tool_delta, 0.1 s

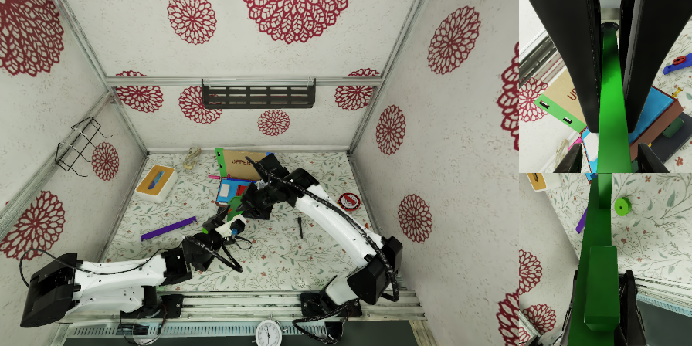R -60 604 352, -69 72 4, 66 65 -37, 8. L -94 643 362, 42 9 90, 65 66 -37, 42. Camera 879, 0 77 64, 100 0 0

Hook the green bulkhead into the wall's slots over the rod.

R500500500500500500492 L501500500500500500499
